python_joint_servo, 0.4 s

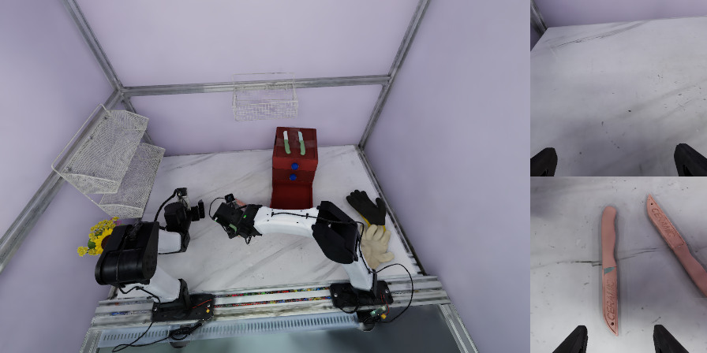R joints 65 119 91 -35 21 38, 265 118 81, 50 22 -84, 37 -93 -2, 50. L joints 4 92 20 46 -2 4, 380 326 73, 90 8 -43, 5 -100 -7, 89. Camera -126 19 847, 63 -3 -78, -7 -100 -2
right.servo_j([1.133, 2.081, 1.585, -0.610, 0.375, 0.662])
right.gripper.move(0.050)
left.servo_j([0.063, 1.601, 0.345, 0.810, -0.036, 0.066])
left.gripper.move(0.089)

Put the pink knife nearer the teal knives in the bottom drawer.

right.servo_j([1.084, 2.302, 1.811, -0.648, 0.314, 0.582])
left.gripper.move(0.090)
